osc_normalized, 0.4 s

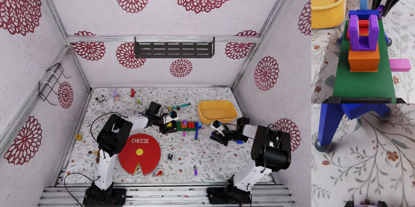R 318 -300 28, 35 61 -71, 86 -52 -2, 24. L 362 -60 71, 1 -87 -50, -100 0 -1, 60. Camera -129 61 885, 64 -1 -77, -1 -100 0

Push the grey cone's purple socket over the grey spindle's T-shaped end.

[-0.005, 0.003, -0.036, 0.004, 0.013, 0.004, 0.72, 0.000, 0.000, 0.000, 0.000, 0.000, 0.000, -0.09]
